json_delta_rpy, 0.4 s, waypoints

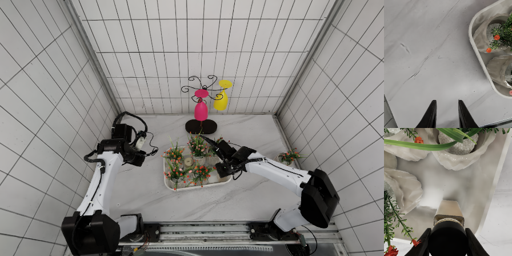R 248 -98 109, 26 9 -96, 33 -94 0, 40. L 268 301 195, 34 -9 -94, -31 -95 -3, 24. Camera -120 59 882, 64 0 -77, -1 -100 0

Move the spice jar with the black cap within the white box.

{"right": {"position": {"x": 23.6, "y": 26.5, "z": 8.1}, "rotation": {"roll": 0.1, "pitch": -0.3, "yaw": 13.9}, "grip": 0.37}, "left": {"position": {"x": 6.6, "y": -8.9, "z": -9.6}, "rotation": {"roll": -1.6, "pitch": 0.2, "yaw": -3.6}}}
